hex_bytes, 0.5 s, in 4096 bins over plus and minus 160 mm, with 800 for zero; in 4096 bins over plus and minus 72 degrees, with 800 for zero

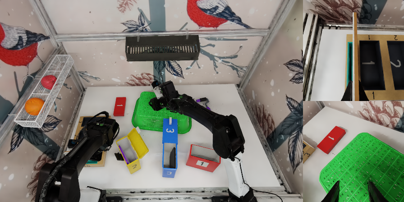R -7 739 594, -54 65 53, 79 18 58, 42. L -323 770 307, -65 76 1, -2 -3 100, 5. Camera 894, -2 78 63, 100 3 0

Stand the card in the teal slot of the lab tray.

8008008008008008008887F28077FF8017FA800FFF
